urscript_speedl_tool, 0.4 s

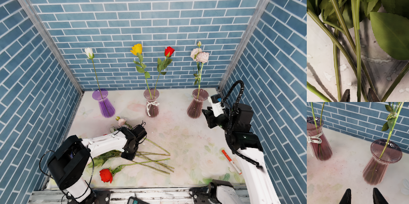R 253 560 397, -32 43 85, 92 -9 39, 27. L -144 820 270, -6 100 2, 30 0 95, 23. Camera 846, -1 78 63, 100 2 0

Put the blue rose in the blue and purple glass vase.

speedl(in_tool([-0.039, -0.076, -0.103, 0.27, -0.27, -0.07]), a=5) # right
rq_move(184) # right
speedl(in_tool([-0.001, 0.001, 0.000, -0.01, -0.01, 0.00]), a=5) # left
rq_move(255) # left
